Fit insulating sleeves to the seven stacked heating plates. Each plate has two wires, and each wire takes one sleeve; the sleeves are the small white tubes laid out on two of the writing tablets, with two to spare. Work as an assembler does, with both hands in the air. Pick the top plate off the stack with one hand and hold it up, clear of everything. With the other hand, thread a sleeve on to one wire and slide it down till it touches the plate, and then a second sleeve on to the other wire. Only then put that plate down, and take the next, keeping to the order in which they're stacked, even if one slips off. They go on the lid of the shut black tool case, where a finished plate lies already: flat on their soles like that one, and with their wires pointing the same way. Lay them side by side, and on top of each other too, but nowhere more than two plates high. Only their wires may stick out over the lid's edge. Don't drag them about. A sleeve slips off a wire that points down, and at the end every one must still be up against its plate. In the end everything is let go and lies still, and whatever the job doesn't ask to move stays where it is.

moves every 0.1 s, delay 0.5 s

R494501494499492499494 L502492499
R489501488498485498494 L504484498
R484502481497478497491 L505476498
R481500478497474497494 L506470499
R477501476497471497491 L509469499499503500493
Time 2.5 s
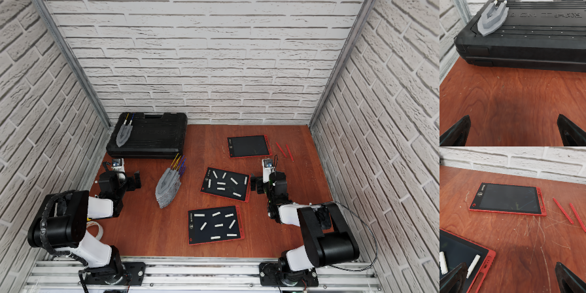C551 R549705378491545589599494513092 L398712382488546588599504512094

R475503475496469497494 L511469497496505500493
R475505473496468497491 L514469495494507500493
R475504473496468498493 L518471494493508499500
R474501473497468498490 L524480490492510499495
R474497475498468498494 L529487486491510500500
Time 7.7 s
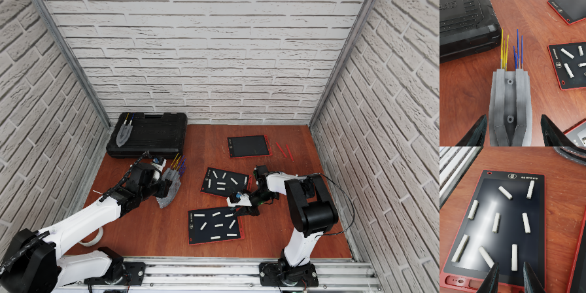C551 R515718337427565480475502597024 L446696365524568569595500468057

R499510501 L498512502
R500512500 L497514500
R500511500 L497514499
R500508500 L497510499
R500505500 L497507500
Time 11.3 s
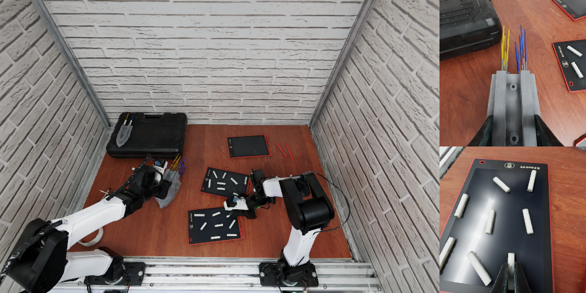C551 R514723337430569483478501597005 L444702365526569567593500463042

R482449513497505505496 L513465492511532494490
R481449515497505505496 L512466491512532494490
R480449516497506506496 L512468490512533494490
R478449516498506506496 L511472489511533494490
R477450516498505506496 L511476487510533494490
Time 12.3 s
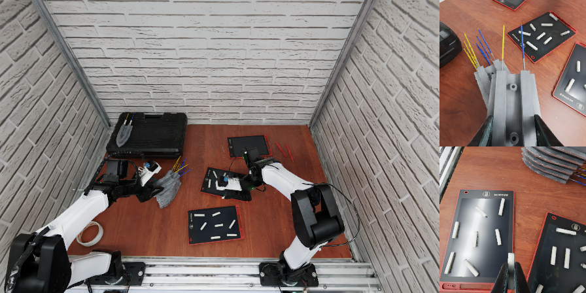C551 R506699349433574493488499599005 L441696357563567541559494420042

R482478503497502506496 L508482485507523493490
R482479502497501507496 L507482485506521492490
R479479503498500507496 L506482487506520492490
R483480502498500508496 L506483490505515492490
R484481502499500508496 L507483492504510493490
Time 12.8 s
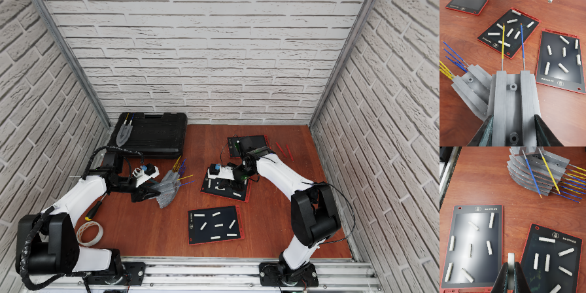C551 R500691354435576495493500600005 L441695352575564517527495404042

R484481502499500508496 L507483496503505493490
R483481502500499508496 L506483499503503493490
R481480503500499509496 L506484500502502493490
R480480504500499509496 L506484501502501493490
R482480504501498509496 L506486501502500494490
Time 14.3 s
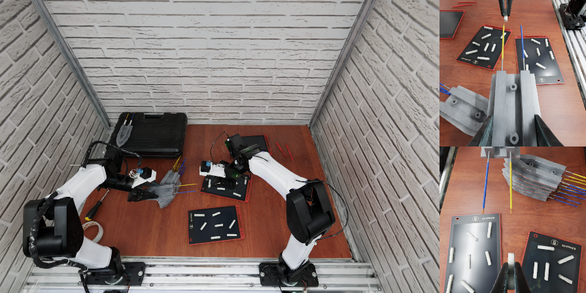C551 R494689355436577496495501600005 L443691348582557505507498400042

hold
R501501499
R501502499
R501502499
R501502499
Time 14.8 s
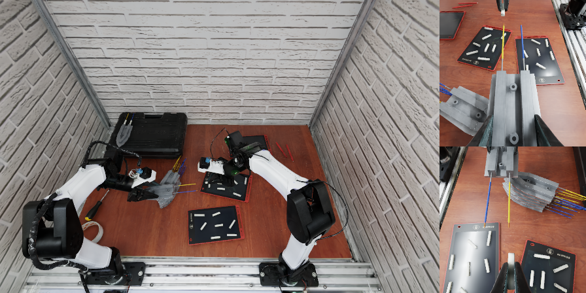C551 R491685355431572495493500600005 L443691348582557505507499400042

R502502499
R502502499
R501502499
R501502499
R501502500
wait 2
R497500500
R494499499
R492499499
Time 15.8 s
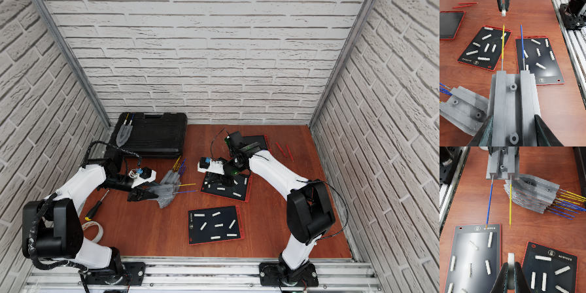C551 R491685355430571494493501600005 L443691348582557505507499400042

R490499498
R489499499
R490499500
R493499501
R495499503
R497499503
R497499503
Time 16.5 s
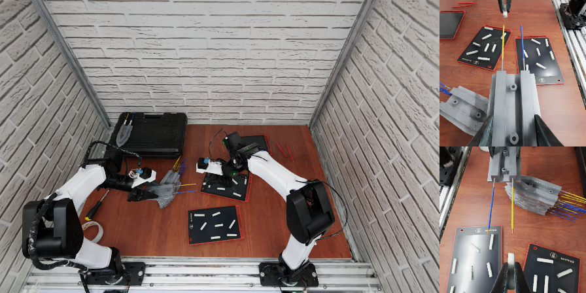C551 R489685354430571494493502600005 L443691348582557505507499400042

R497499503
R497499503
R497499503
R498499503
R498498503
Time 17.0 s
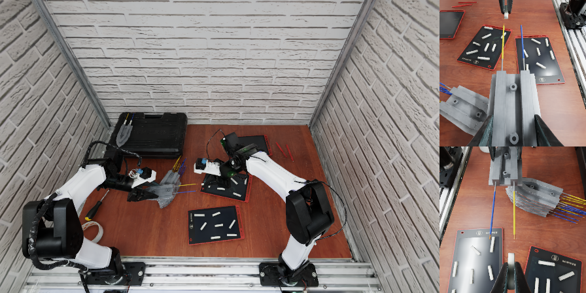C551 R488685353430572494494502600005 L443691348582558505507499400042

R499498502
hold
hold
hold
R497500499
R495500499
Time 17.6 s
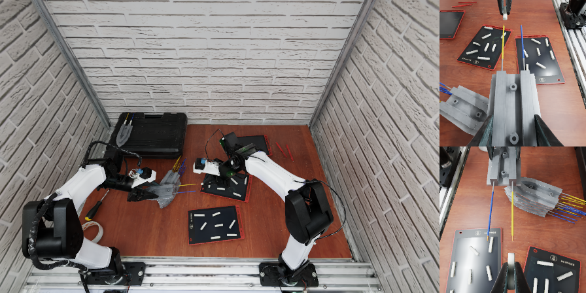C551 R487685354431572495494501600005 L443691348582558505507499400042

R492500499
R492500500
R495500501
R498500502
hold
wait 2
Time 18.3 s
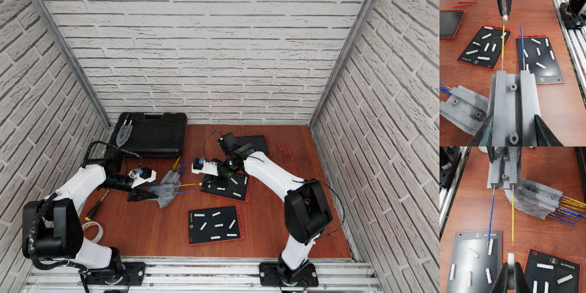C551 R485685353431572494493501600005 L443691348582558505507499400042

hold
R497500501
R494500501
R493500501
R494500500
R497500500
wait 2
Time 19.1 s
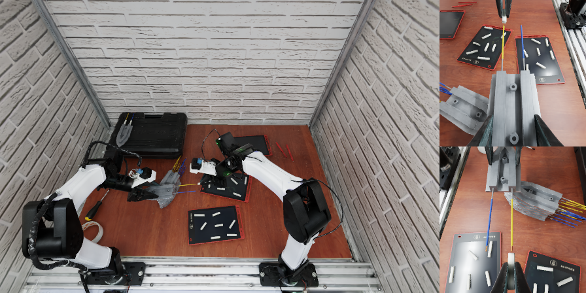C551 R484685354431572495494501600005 L443691348582558505507499400042

hold
R486501498
R473503497
R463504496
R464504498
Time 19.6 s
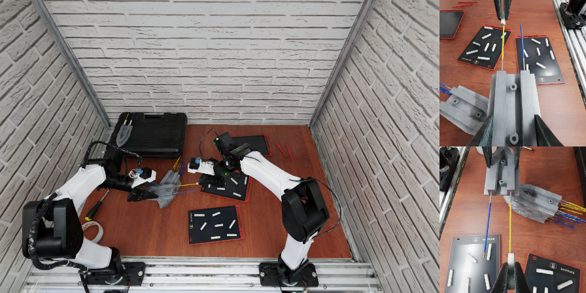C551 R482685354431572495494501600005 L443691348582558505507499400042

R469502501
R478499501
R482500500
R485500500
R485501500
R486501500
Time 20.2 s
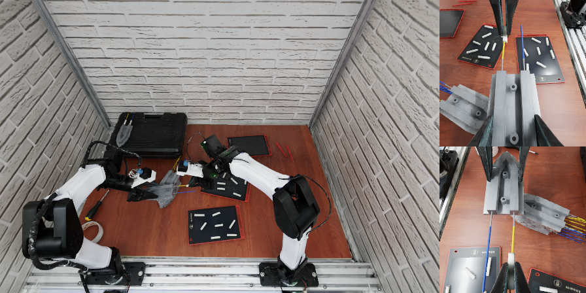C551 R471687353431573494493501600005 L442691348581558505507499400042

R489501500
R490500500
R490500500
R489500500
R492501500
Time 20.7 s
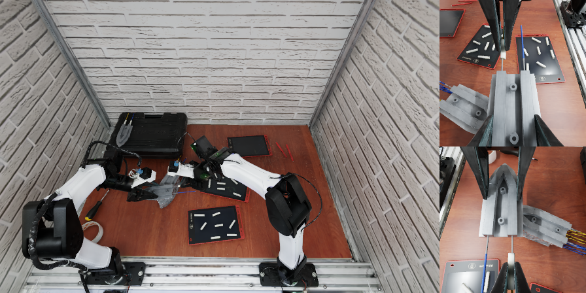C551 R464688352431572495493501600005 L442691348581558505507499400042

R495500501
R497500501
hold
hold
hold
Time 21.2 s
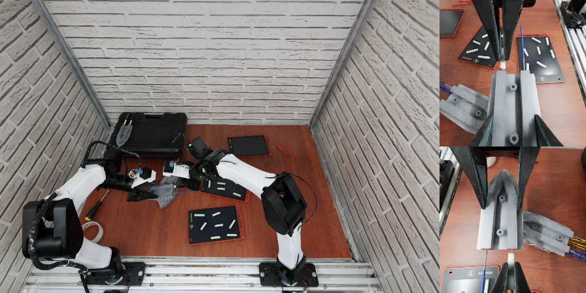C551 R460688352431572495494501600005 L442691348581558505507499400042

R499500500500500500514
R499500500500500500513
R499500500500500500510
hold
hold
hold
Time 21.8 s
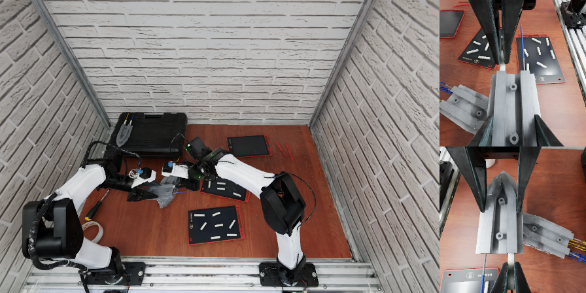C551 R460688352431572495494501600007 L442691349581558506507500400042

R509488501
R516477502
R531475502500499501500
R543476501
R552477499500498502500
R554484493499496502500
R553492488498494502500
R551498485498494502500
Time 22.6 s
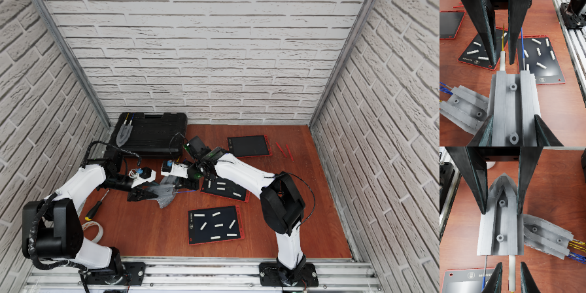C551 R462685353431573495494501600017 L442691349582557506507500400042

R546507478498494503500
R541513471498493503500
R535516467499493504500
R526519468500493505500
R519522468501494506500
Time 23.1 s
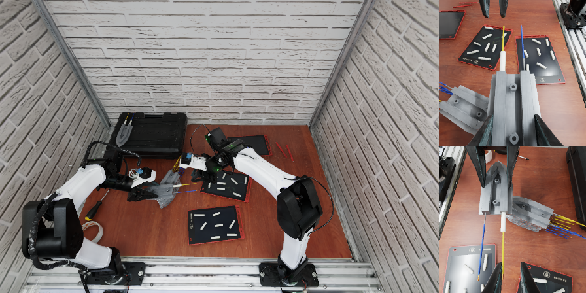C551 R480681356431572497496500600017 L442691349582557506507500400042

R514524468502495507500
R512524469502496507505
R512523471503496507505
R510522472503496507500
R510524473503496507500
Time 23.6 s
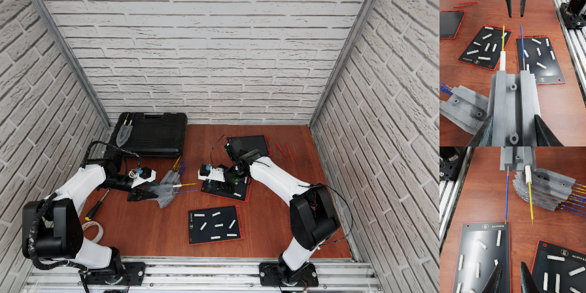C551 R494693345431572491491504599017 L442691349582557506507500400042

R509525474502496507500
R507523477502496507500
R505516482503497507500
R502512488503497506500
R501510491503497506500
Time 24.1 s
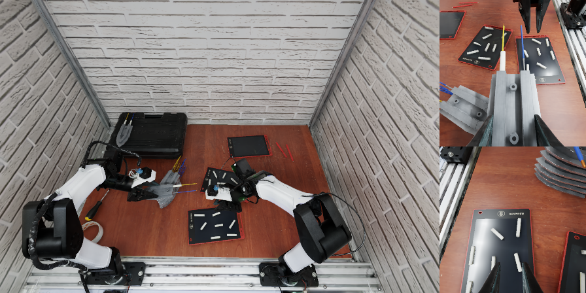C551 R499706333430570489488504599021 L442691349582557506507500400042

R500510493502497506500
R502512491500497504500
R502513490499497503500
R503510490499498503500
R503510490498498503500
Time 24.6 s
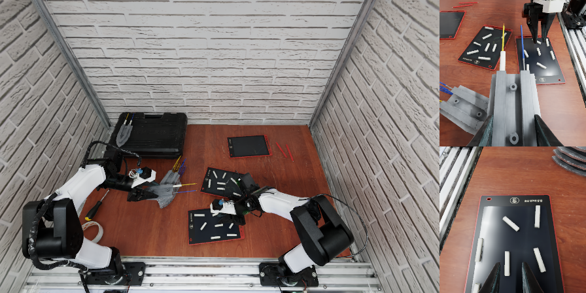C551 R501714329428568489487502599021 L442691349582557506507500400042

R503510489498498503500
R503510489497498503500
R503508489498498502500
R503504489498498502500
R503502490498498502500
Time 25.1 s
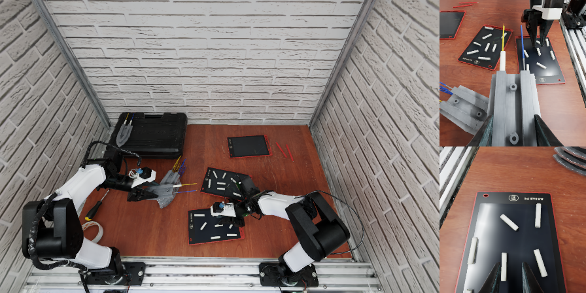C551 R501718329427567490486499599021 L442691349582557506507499400042

R504502490497498502500
R505502489497498501500
R504503488496498501500
R504502490497498501500
R503501493
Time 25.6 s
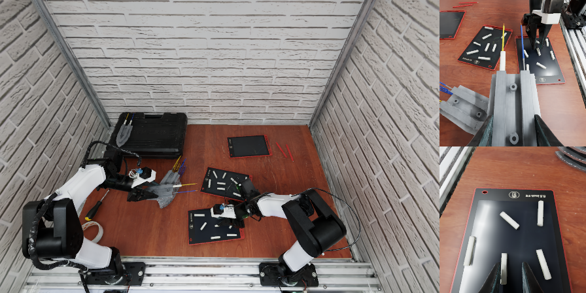C551 R501720329426567491486498599021 L442691349582557506507499400042

R502500496
R502500498
hold
hold
hold
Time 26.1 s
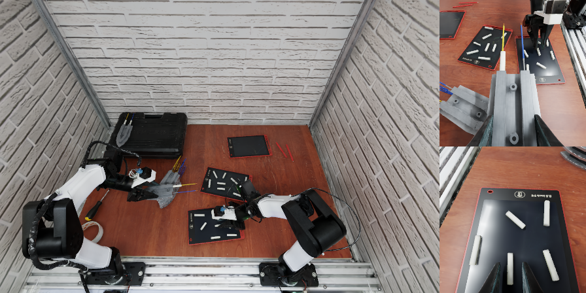C551 R501721327425566488484500599021 L442691349582557506507499400042

hold
hold
R500502502
R501505503500501500500
R501506503
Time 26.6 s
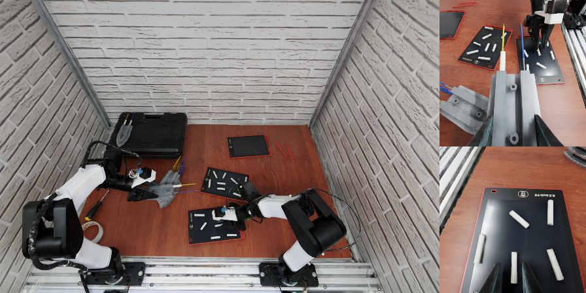C551 R502721326425565487484501599021 L442691349582557506507499400042

R500509503
R499510502
R498508503
R498505503
R498503503
R498502503
R499503502
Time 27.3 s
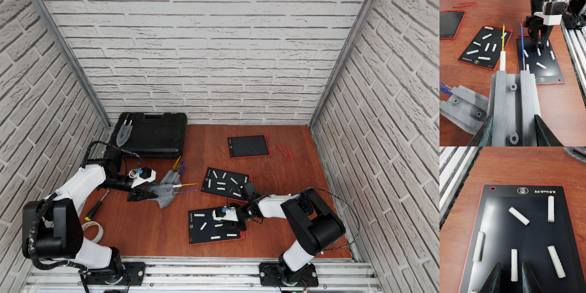C551 R502723326426566487485502599021 L442691349582557506507499400042

R499502501
hold
hold
hold
hold
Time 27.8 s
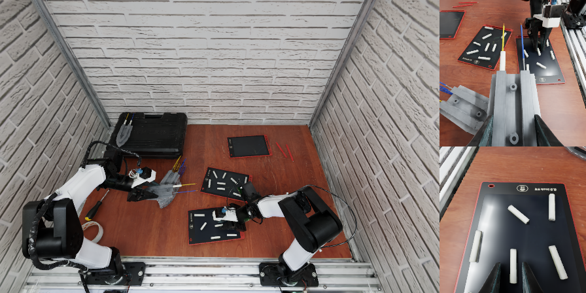C551 R502724327425565487485502599021 L442691349582558506507499400042

hold
R500502500500501500492
R500503500500501500492
R500503500500500500482
R501503501500501499486
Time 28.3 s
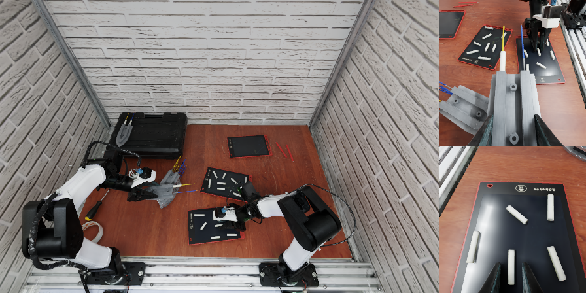C551 R502724327425565488485501599021 L442691349582558506507499400042

R501503501
R502503501
R502503501
R502491501
R502479501499502497496
R501462504500503496496
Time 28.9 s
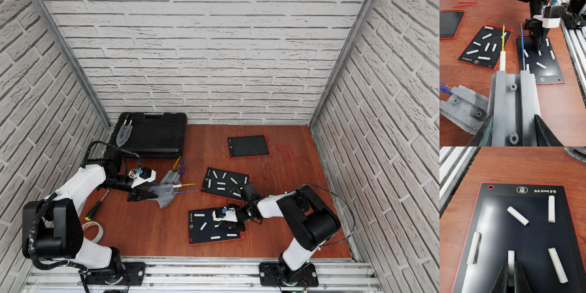C551 R501724327424564488484500599005 L442691349582558506507499400042

R498448511501503497496
R496440519501504496496
R497442522498504494496
R497445525497505492496
R497447527496505492496
R495455526496505492496
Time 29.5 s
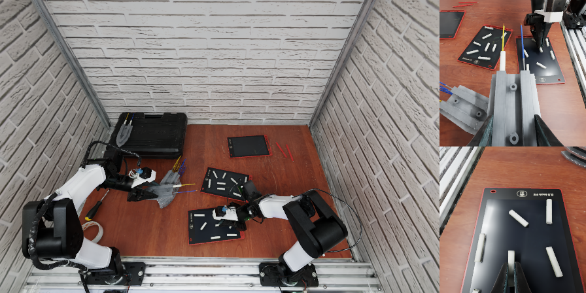C551 R501713329424565490486498599005 L442691349582558506507499400042

R493463523495505492496
R492478513495504492496
R492488505495503493496
R492494501496503495496
R491495500498502496496
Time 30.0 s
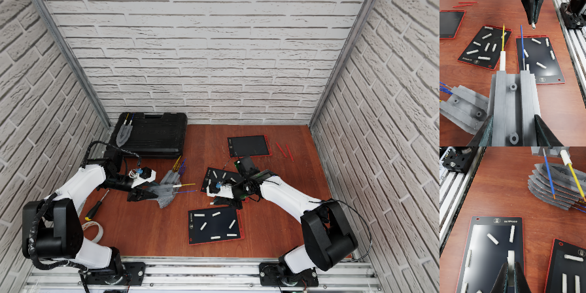C551 R496690343426567495489496599005 L442691349582558506507499400042

R491493502
R490492503
R490493503
R489494503
R490493504
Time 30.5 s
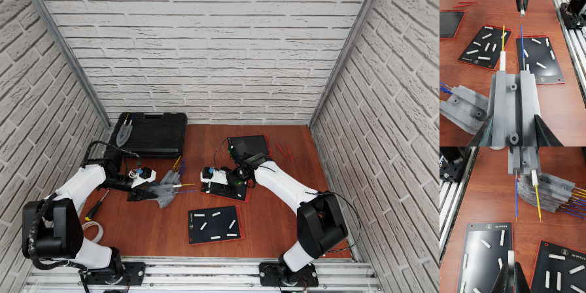C551 R493687345430571494493502600005 L442691349582558506507499400042

R492492505
R494491505503501501496
R495491505503501501496
R495491505503500501496
R495491505503500501496
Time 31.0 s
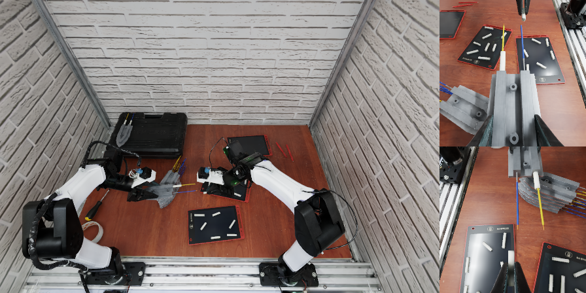C551 R490687345431572492493504600005 L442691349582558506507499400042

R496492504503500501496
R497496502
hold
hold
hold
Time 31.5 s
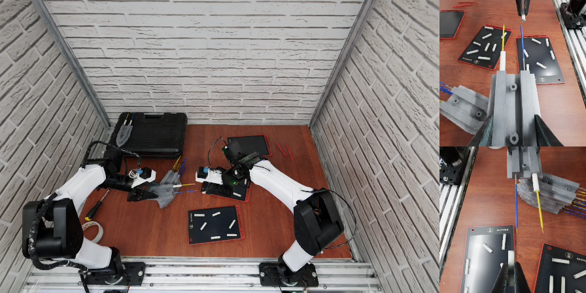C551 R489686346431572494494503600005 L442691349582558506507499400042

R497499501
R494499501
R494499501
R493500501
R493501501
